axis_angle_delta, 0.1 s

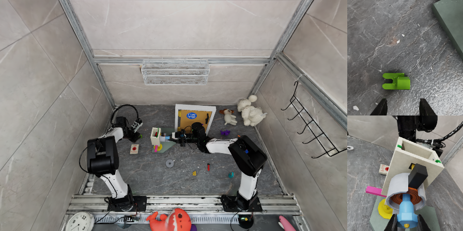R 328 78 152, 16 96 -23, 92 -6 39, 24. L 404 315 53, 43 -29 -86, -56 -83 0, 36. Camera -120 63 901, 64 0 -77, 0 -100 0

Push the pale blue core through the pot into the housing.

right position: 0.3 0.6 0.0; rotation: 0.04 -0.17 -0.99 0.9; gripper: 0.0
left position: 0.0 0.0 0.0; gripper: 3.7
